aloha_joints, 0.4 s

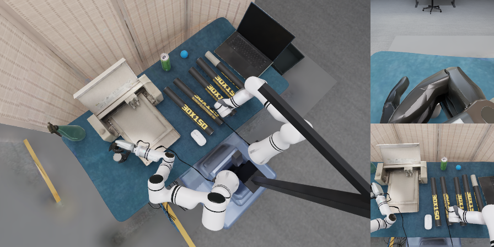R joints 70 -98 17 -78 67 97 -6, 305 -318 34, 50 14 -85, 1 -99 -16, 48, tips -27 92 121, -37 132 138, -36 83 85, -46 84 66, -63 80 59. L joints -50 -94 -12 -72 13 86 115, 471 465 161, -5 86 -50, 100 5 0, 79, tips 9 80 131, 20 147 144, 23 80 81, 36 84 68, 53 80 60. Camera 188 199 1258, 15 -13 -98, -65 -76 0
[-0.879, -1.643, -0.208, -1.259, 0.224, 1.509, 2.006, 0.83, 0.009, 0.080, 0.131, 0.020, 0.147, 0.144, 0.023, 0.080, 0.081, 0.036, 0.084, 0.068, 0.053, 0.080, 0.060, 1.215, -1.709, 0.299, -1.366, 1.177, 1.686, -0.110, 0.49, -0.027, 0.092, 0.121, -0.037, 0.132, 0.138, -0.036, 0.083, 0.085, -0.046, 0.084, 0.066, -0.063, 0.080, 0.059]

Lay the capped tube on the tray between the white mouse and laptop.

[-0.880, -1.643, -0.208, -1.259, 0.224, 1.509, 2.006, 0.89, 0.009, 0.080, 0.131, 0.020, 0.147, 0.144, 0.023, 0.080, 0.081, 0.036, 0.084, 0.068, 0.053, 0.080, 0.060, 1.213, -1.717, 0.298, -1.344, 1.181, 1.677, -0.129, 0.71, -0.028, 0.088, 0.125, -0.037, 0.139, 0.139, -0.036, 0.083, 0.085, -0.046, 0.084, 0.066, -0.063, 0.080, 0.059]
